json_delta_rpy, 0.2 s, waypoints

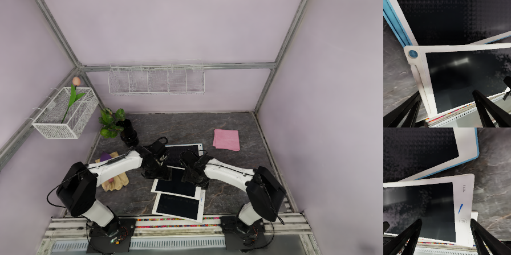R 188 -79 59, 8 15 -99, -27 -95 -17, 87. L 213 89 60, -6 -23 -97, -20 -95 24, 90. Camera -112 -61 874, 64 -1 -77, -2 -100 0

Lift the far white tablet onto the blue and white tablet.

{"right": {"position": {"x": 33.0, "y": 12.1, "z": -2.9}, "rotation": {"roll": 3.5, "pitch": 1.7, "yaw": 6.6}}, "left": {"position": {"x": 29.9, "y": -9.8, "z": -4.1}, "rotation": {"roll": -1.3, "pitch": 0.4, "yaw": 2.0}}}
